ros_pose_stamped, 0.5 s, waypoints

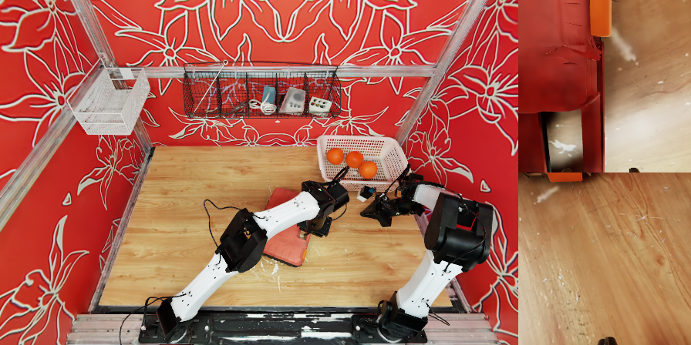R 355 -316 59, 25 59 -77, 92 -39 -1, 0. L 293 -119 52, 14 -7 -99, -38 -93 1, 28. Camera -131 63 876, 64 0 -77, 0 -100 0
right_pose: {position: {x: 0.3550, y: -0.3155, z: 0.0588}, orientation: {x: -0.786, y: -0.517, z: -0.280, w: 0.189}}
right_gripper: {position: 0.0000}
left_pose: {position: {x: 0.2930, y: -0.1187, z: 0.0515}, orientation: {x: 0.978, y: -0.192, z: 0.076, w: 0.019}}
left_gripper: {position: 0.0285}

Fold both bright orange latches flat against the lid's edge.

right_pose: {position: {x: 0.3547, y: -0.3155, z: 0.0589}, orientation: {x: -0.786, y: -0.517, z: -0.280, w: 0.189}}
left_pose: {position: {x: 0.2939, y: -0.1153, z: 0.0271}, orientation: {x: 0.980, y: -0.194, z: 0.043, w: 0.005}}
left_gripper: {position: 0.0282}
